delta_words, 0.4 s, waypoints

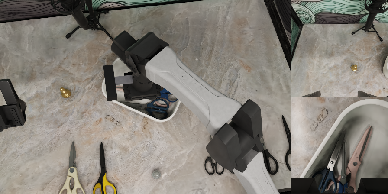R 24 679 248, -11 99 -7, -17 5 98, 22. L -320 519 154, -11 67 74, 99 1 14, 74. Camera 735, 0 94 33, 100 0 0

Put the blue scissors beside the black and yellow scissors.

R left 6 down 30 away 3 tipaway 2 ccw 1 tipright 1 open 1 L right 0
